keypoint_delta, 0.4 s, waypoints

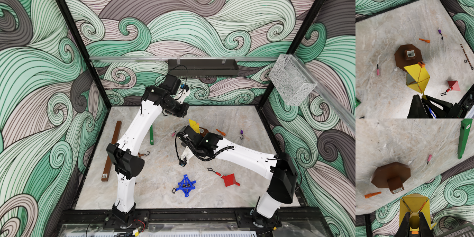R 68 695 449, -10 74 66, -86 -40 31, 13. L 37 572 527, 50 79 35, 80 -26 -54, 0. Camera 876, 0 76 65, 100 -1 0

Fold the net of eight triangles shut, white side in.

R458492504540464529559482521 L511513511497501504497500505
